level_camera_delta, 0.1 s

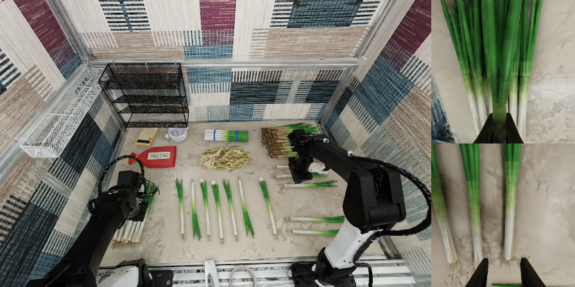R 337 727 397, 14 99 2, 5 1 -100, 36. L -318 722 249, -25 95 18, 96 27 -9, 13. Camera 798, -1 78 63, 100 1 0

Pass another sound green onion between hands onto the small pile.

R502501491497501499500 L500500500500500500498
